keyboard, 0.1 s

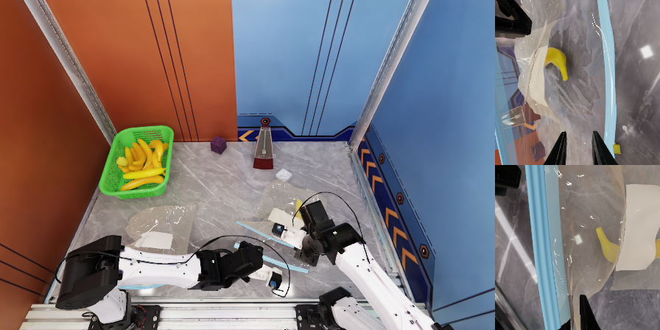R 159 764 310, -19 94 29, 40 -20 90, 7. L 31 783 300, 50 66 56, -33 75 -58, 25. Camera 880, 0 76 65, 100 0 0

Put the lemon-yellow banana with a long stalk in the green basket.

R> x7 L> d8 f8 w8 i2 l1
